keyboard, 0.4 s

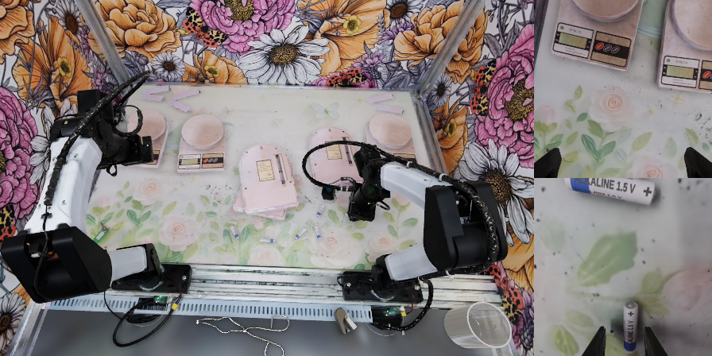R 255 819 361, -9 100 -1, 28 4 96, 29. L -356 648 448, -7 91 40, 99 0 17, 93. Camera 842, 0 86 51, 100 0 0

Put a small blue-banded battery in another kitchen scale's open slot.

R> d1 f6 s3
